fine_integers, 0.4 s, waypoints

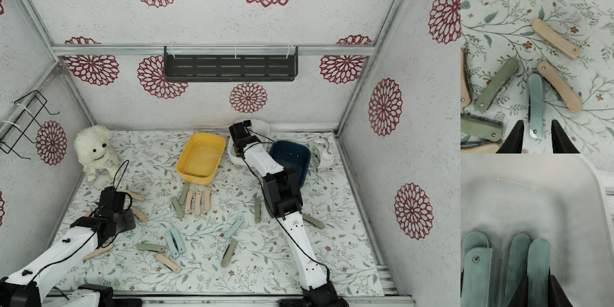R 619 -158 35, 63 -30 -72, -16 -95 26, 23. L 266 308 69, 51 17 -84, 31 -95 -1, 28. Camera -130 -62 893, 64 0 -77, 0 -100 0
61934,-15824,3513,26629,-891,9888,2341,26582,30848,6865,-28919,-4516,-8433,2792

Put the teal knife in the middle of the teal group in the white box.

62710,-15980,3630,26289,-1312,10441,0,26595,30860,6891,-28913,-4526,-8438,2703
